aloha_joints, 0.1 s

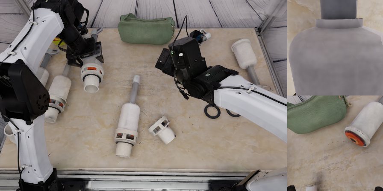R joints 36 93 67 -15 20 47, 406 -91 186, 78 13 -61, -16 -90 -40, 85. L joints -7 129 125 -83 12 -17, 443 213 133, 4 -21 -98, 15 -97 21, 72. Camera 5 1 695, 47 2 -88, 1 -100 -1
[-0.129, 2.259, 2.189, -1.441, 0.207, -0.295, 0.84, 0.621, 1.617, 1.161, -0.254, 0.347, 0.812, 0.99]

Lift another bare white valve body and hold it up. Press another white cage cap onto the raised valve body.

[-0.098, 2.269, 2.071, -1.274, -0.033, -0.083, 0.63, 0.489, 1.854, 1.410, -0.483, 0.291, 1.036, 1.00]
